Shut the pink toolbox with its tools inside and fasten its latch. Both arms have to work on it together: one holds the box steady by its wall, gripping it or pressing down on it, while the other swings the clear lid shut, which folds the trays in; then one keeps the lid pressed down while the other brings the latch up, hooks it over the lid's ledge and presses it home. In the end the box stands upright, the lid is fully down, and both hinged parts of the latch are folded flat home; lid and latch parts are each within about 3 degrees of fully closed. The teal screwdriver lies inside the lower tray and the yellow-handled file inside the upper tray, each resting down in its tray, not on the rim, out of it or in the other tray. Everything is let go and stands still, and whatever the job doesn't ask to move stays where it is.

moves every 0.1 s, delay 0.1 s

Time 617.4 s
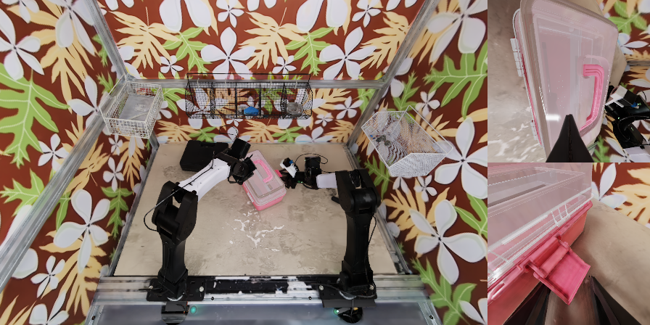C551 R548710406422548539546502589050 L511685387544582537575444536002

R515508508 L478555470480500514500
R511507504497498500500 L478555470480500514500
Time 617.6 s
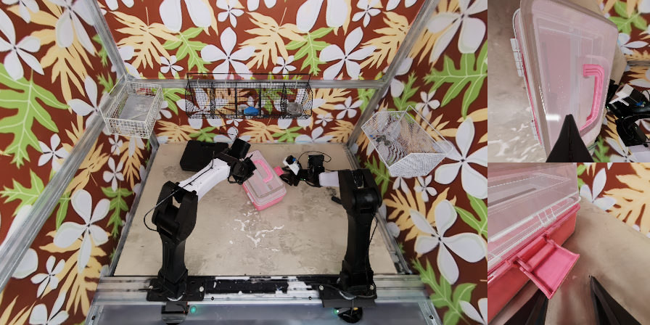C551 R551709409423548542547500588050 L511685387544582537575444536002

R508505502496498500500 L478555470480500514500
R504502501496498501500 L478556470480500514500
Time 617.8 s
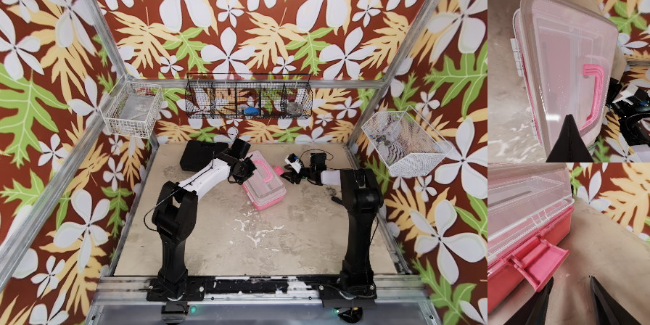C551 R553707411423548542547499588050 L511685387544582537575444536002

R499499499495498501500 L478556470480500514500
R494496498496498501500 L478556469480500514500
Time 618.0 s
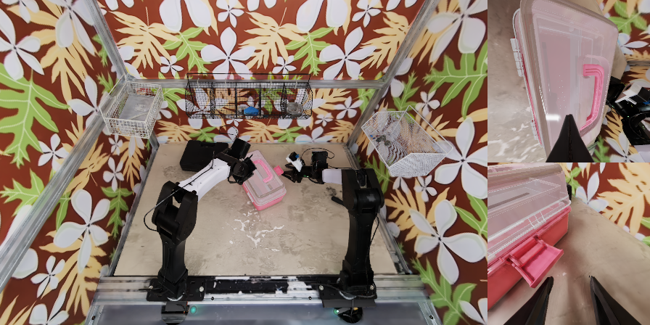C551 R554707411423549541547500588050 L511685387544582537575444536002

R491492498497498501500 L478556469480500514500
R486490497498498501500 L478556470480500515500
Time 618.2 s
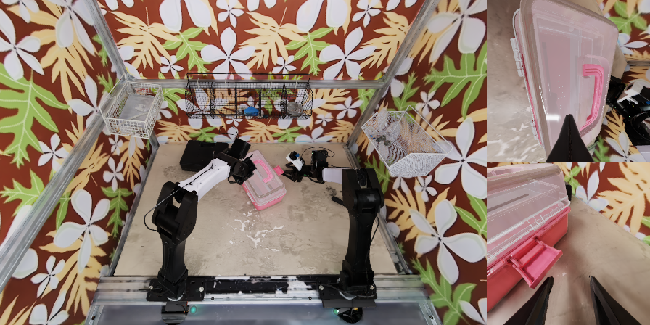C551 R554706411423549540547502588050 L511685387544582537575444536002

R482487497 L478556470480500515500
R478486496 L478555470480500514500
